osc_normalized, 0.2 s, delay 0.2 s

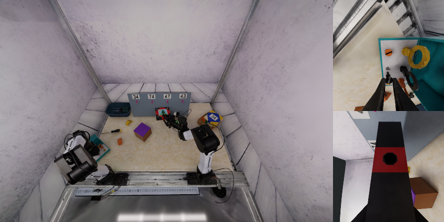R 410 -44 185, 60 80 -2, -10 5 -99, 30. L 162 458 70, 5 4 -100, 61 79 6, 14. Camera -142 -67 893, 66 0 -75, 0 -100 0

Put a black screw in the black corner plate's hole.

[0.000, 0.000, 0.000, 0.000, 0.000, 0.000, 1.00, 0.022, 0.017, 0.049, 0.027, -0.026, -0.009, 1.00]
